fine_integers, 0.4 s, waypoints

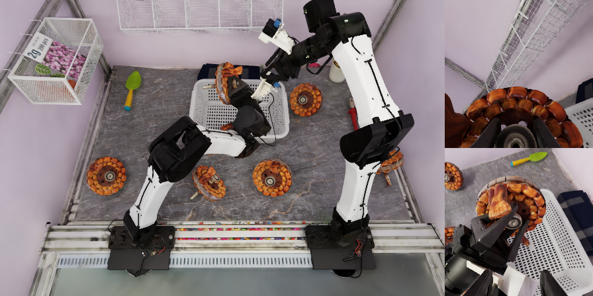R 392 -78 332, 21 71 -67, 93 -35 -9, 44. L 417 12 265, 91 39 14, 32 -46 -82, 31. Camera -189 42 872, 51 1 -86, 0 -100 -2
39215,-7818,33193,-20646,-13643,-8340,4376,41713,1230,26461,-15321,4578,-14134,3091

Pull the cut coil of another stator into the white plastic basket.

38947,-7723,33020,-20486,-13467,-8105,4252,42371,-2054,22540,-13999,7068,-14238,0
